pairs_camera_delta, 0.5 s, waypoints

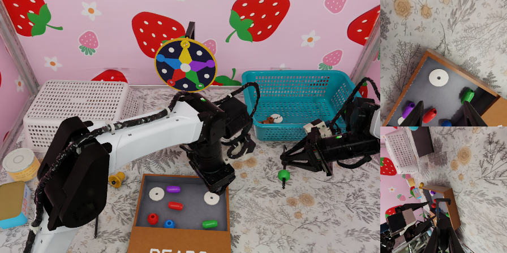R 236 78 727, -78 27 56, 53 76 37, 14. L 58 137 726, 15 66 73, 49 59 -64, 50. Camera 714, 0 -69 -73

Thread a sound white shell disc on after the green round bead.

R: position x=+0 y=+0 z=+0 rotation rx=+0.1 ry=+0.0 rz=-0.1 grip=-14 | L: position x=-2 y=+9 z=+19 rotation rx=+3.0 ry=-1.3 rz=+1.3 grip=+1
